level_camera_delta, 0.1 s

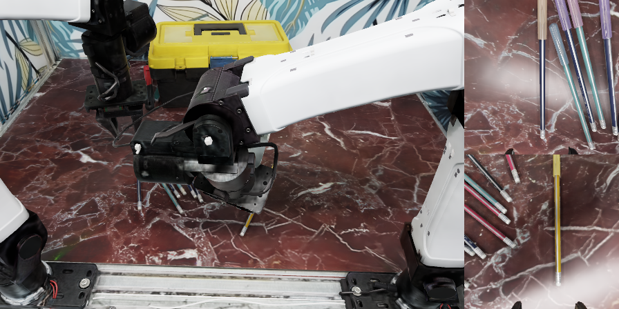R 27 415 333, 16 88 45, 91 4 -40, 33. L -189 412 471, 0 100 0, 97 0 23, 32. Camera 534, 2 70 71, 100 -3 0

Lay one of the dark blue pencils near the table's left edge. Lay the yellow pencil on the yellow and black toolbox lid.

R509498497500501495498 L500499499499500500499
